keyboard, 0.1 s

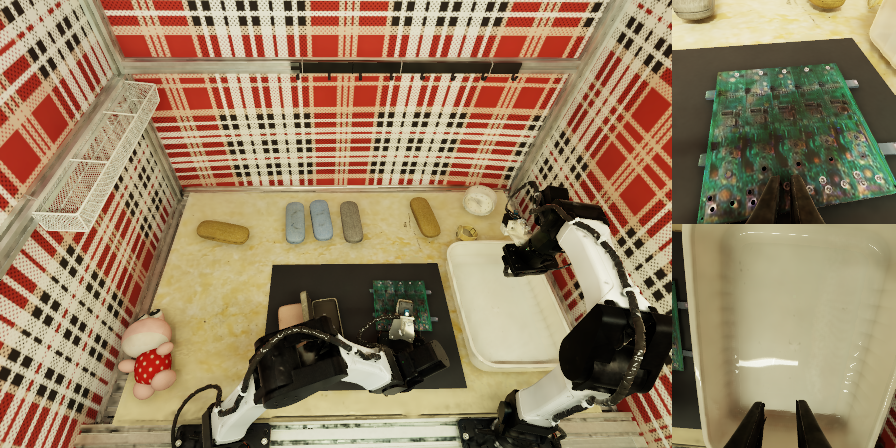R 430 720 452, -2 99 16, 99 0 11, 19. L 175 862 378, 16 50 85, 99 -3 -16, 9. Camera 895, 1 77 64, 100 -1 0

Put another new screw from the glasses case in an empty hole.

L> a6 r3 k2 e3 j2 x1
